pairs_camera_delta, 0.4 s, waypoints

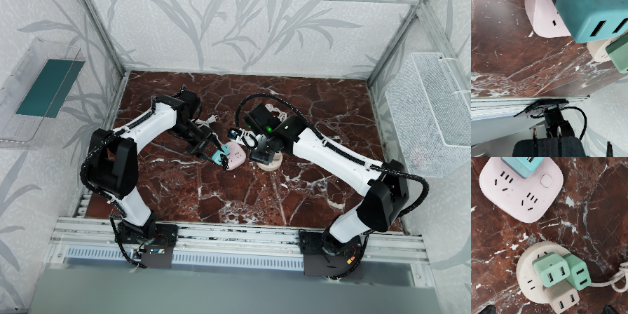R 76 -34 864, -16 5 99, 29 -95 9, 67. L -63 -5 883, 65 58 49, 64 -77 5, 40. Camera 922, 1 -47 -88

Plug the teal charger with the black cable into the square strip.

R: position x=-36 y=+4 z=-48 rotation rx=+17.3 ry=-5.9 rz=-38.3 grip=+1 | L: position x=+7 y=-11 z=-8 rotation rx=-0.3 ry=+2.8 rz=-1.7 grip=-40
